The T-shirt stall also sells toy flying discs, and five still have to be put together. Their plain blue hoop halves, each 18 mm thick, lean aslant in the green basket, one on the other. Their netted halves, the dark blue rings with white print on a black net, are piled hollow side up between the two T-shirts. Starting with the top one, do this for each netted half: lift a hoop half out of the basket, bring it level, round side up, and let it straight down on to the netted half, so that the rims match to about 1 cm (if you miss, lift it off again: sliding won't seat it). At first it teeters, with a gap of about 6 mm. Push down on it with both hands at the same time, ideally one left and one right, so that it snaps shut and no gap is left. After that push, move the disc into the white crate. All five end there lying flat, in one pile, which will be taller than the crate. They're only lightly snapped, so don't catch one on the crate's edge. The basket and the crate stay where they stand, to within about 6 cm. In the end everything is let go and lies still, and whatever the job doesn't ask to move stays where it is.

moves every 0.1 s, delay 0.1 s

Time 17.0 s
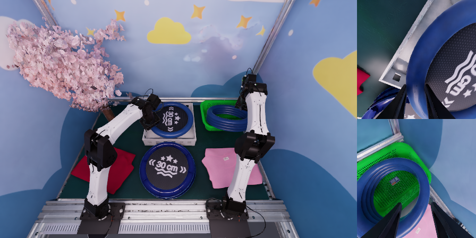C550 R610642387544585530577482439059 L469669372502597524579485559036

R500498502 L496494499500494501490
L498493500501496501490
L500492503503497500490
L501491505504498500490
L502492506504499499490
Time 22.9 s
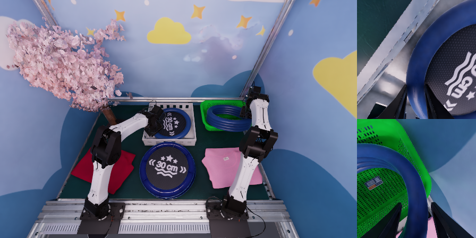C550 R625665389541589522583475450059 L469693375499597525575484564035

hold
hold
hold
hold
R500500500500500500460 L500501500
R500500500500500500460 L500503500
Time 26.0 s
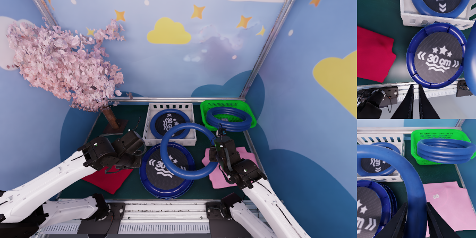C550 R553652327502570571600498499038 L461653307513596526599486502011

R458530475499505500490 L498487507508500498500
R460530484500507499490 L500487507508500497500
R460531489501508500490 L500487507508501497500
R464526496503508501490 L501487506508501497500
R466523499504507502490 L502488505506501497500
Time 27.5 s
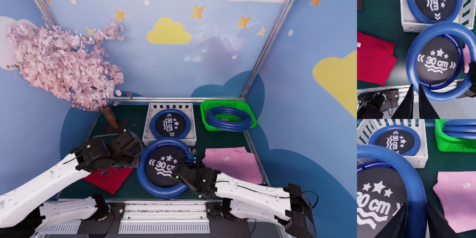C550 R526668316501571571600498501038 L461649309515593533599484500011

hold
hold
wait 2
R500510501498500500490 L500510502
R499519502497500501490 L499520504499500502500
R498526503497500501490 L498530506498500503500
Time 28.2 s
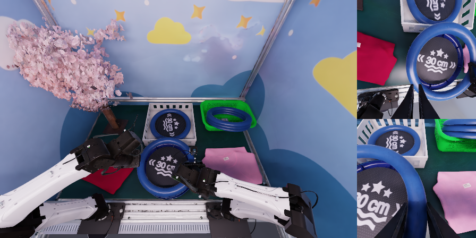C550 R526669316501571571600497501038 L461650309515593533599484500011

R497528503498499502490 L497537508497500504500
R494520503498498503490 L497538511498500504500
R493513502499498503490 L499539512498501503500
R492506502499498503490 L499538511498501503500
R494505501499498502490 L499536511498501503500
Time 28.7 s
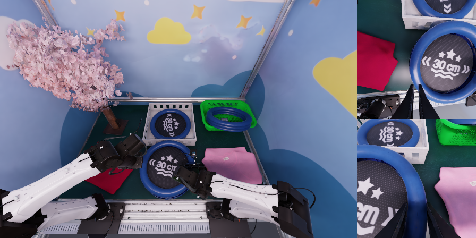C550 R526678317502571570600497500038 L459662312510595530599489500011

R496503500498498502523 L501525507
R497502499498498501523 L501516504
R497502499498498501519 L500509502
R499503498497498500500 L499509500
R500503498497498499500 L497509499
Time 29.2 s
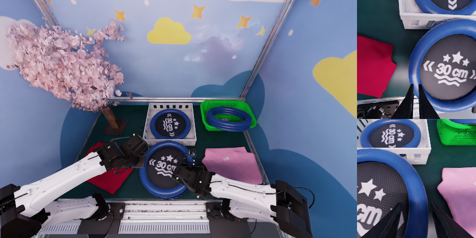C550 R525678318501570571600500500059 L460668314509595530600490499011

R500503498497498499500 L497508498
R501502498 L498506498
R501501498 L499503499
hold
hold
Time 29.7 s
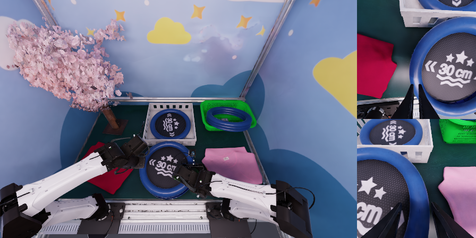C550 R525679317500572569600499501059 L459670314509595529600491500011

hold
hold
hold
hold
hold
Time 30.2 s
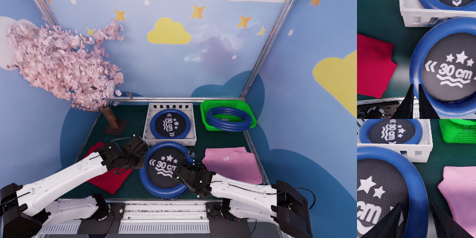C550 R525679317500573569600499502059 L459670314509595529600491500011

hold
R501487497494501499500 L501501500
R503474494487500498500 L502502500
R501468495479500499500 L502504500
R500471495474500500500 L502505500
R503489492470498498460 L502507500
R503505488467496496460 L502507501
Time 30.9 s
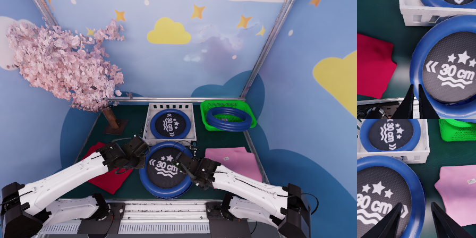C550 R525669319500583556600501498051 L459671314508596528600492500011

R501515486472495496467 L503509501
R498517487478495498488 L503510501
R496516489487495500494 L503512501
R495515494492496501500 L503512501
R495516497496498501500 L504511502
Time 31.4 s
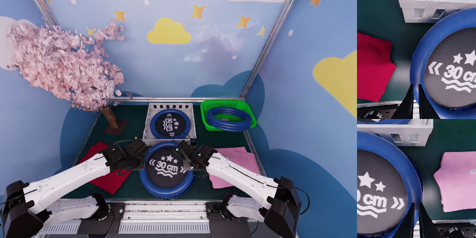C550 R527673316503595532600497500010 L459676313507596527600492500011

R496521498497498500500 L504511502
R496519499 L504508502
R496516500 L504507501
R497512499 L503506500
R496507500 L502506499
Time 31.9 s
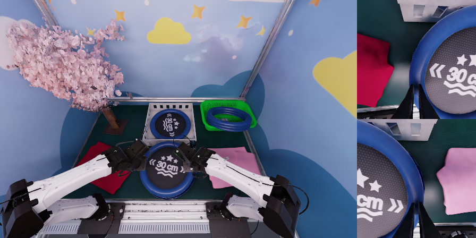C550 R527678315502595530600497501010 L459678314508596528600491500011

R497507500 L501506499
R497507500 L501506499
R497507500 L501506499
R497506500 L501506499
R498506500 L501506499
R497506500 L501506499
R498492500 L502502499500500496540
R498479500 L502499499500500493540
R507459508500502500500 L502493500500500490529
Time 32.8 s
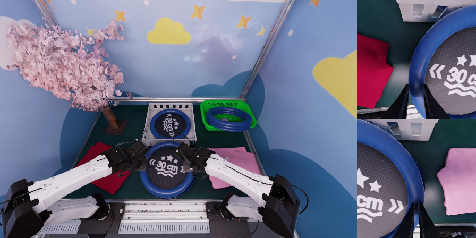C550 R527678315503596529600497502010 L459680314509596528600490500039

R516441516501504499500 L505484502502500487508
R536444528502506497500 L506491503503501489500
R551455533501507495500 L506502502502501493500
R561468535500507493540 L505512501501501496500
R560470536500505493540 L505515502501501497500
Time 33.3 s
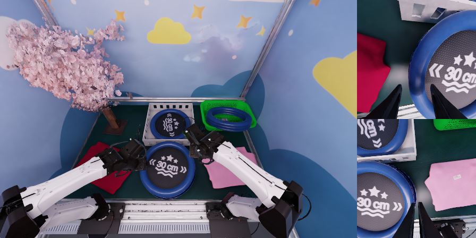C550 R537660327506594532599497490018 L459680314518594528598481501057

R555471540502503494533 L505511504502501497461
R554472543502503495512 L505506504502501498461
R554476545503503495507 L504501504502500498479
R554478547503503495500 L504501503502500498481
R554482548503503496500 L503501503502500498481
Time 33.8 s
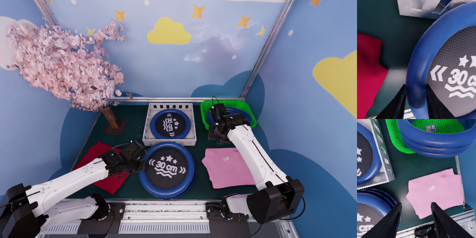C550 R562651345517593532597491476060 L460683314519594527598480500038

R554483550504504496500 L503501503502500498481
R554486552505504496500 L503493497
R554488553506505496500 L503484491
R555490554507505496500 L503469485
R557492555507506496500 L503455483
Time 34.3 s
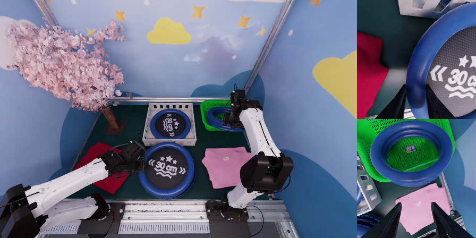C550 R586648364525592532593487465060 L459683312518595527598481500037

R556493555507506496500 L505444498503496497490
R556493554507506496500 L506440514504491496490
R546493545506505496500 L504457538503484497490
R538494535504504497500 L502477555502479499490
R521495518502502498500 L502492567501476500490
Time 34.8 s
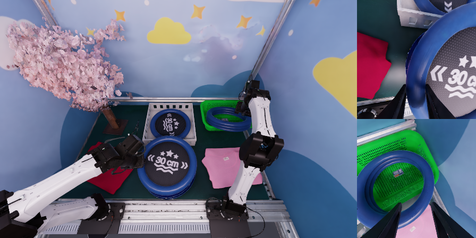C550 R609649385532588535588486455060 L461667316517594529598480507037

R509495507 L506494572503476499490
R501497499 L512487576506477496490
R500496500 L515482580509477495490
R500495501 L516482581510476495490
R500495501 L516484580509476496490
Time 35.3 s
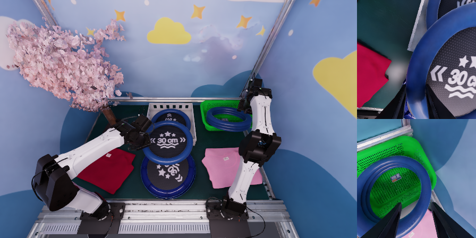C550 R613649388533588535588486454060 L462670342505596527593486535037

R500495502 L515486576508476497490
R501496502 L513487571506476498490
R501497501 L509487557505479498490
L506488545504482499490
L501488524504488500490
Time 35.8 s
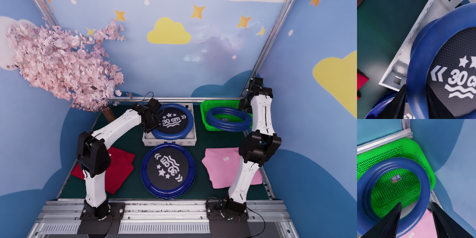C550 R613647388533587536587486453060 L468670370499595532581482556037

L499488512503492500490
L498488504503495500490
L499487505504496499490
L500486508505497499490
L501486508506497499490
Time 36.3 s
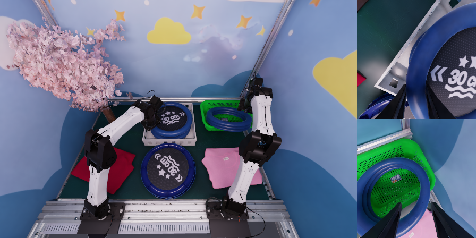C550 R613647388534587536587486453060 L468671373496595530577484562037

L501487508505497499490
L501491506504498499490
L501494504
L501498501
hold
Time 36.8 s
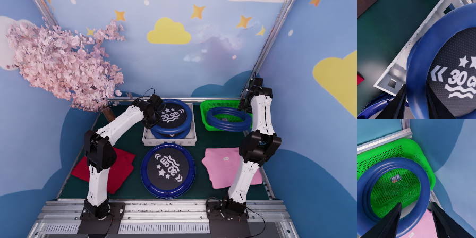C550 R613647388534587536587486453060 L468668375495594534575481563037

hold
R509512496494503499500 L501507501499500499490
R518523492488507497500 L501516500
R524533492486508497500 L501528499
R527538489486508497500 L500539498
R524533490491506498500 L501537498
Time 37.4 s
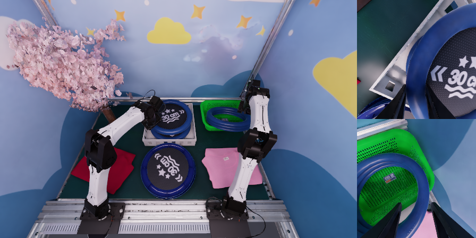C550 R617655388536589526585479452060 L468673375495594533575481564037

R521525496496504498500 L502531502
R516520501 L504520504501500497490
R513517505 L504514504
R510514506 L503510503
R509513505 L501512500
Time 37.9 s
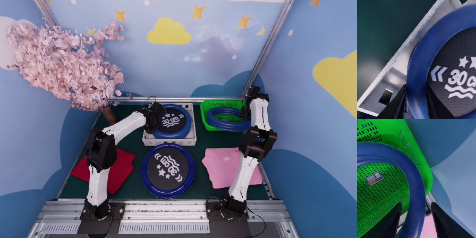C550 R623665386538591518583475450060 L468681375495594534575481564037

R507507503 L500512497
R505505502 L499511496
R504503500 L499510496
R503503500 L500510496
R503503499 L499510496
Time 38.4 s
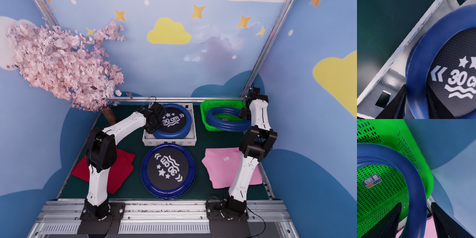C550 R625667388539590519583475450060 L468682376496594535575480563037

R502503499 L500508496
R502502499 L500506497
R502501499 L501505498
L501504499
L501503500
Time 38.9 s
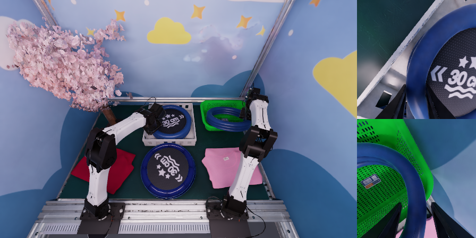C550 R625668388539590519583475450060 L468684375497594533575480564037

hold
hold
hold
hold
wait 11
R500500500500500500460 L500500500
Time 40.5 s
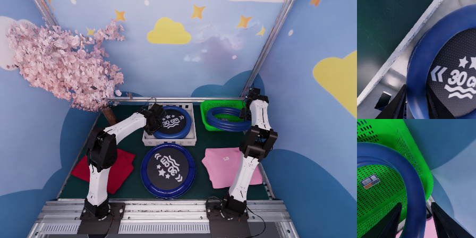C550 R625668387539590519583475450060 L468685375496595532575481564037

R500500500500500500460 L500502500
R500500500500500500475 L500502500501500500521
R499500500500500500479 L500502500501500500521
R499500500500500500479 L499499498500500501517
R499500500500500500479 L497498494
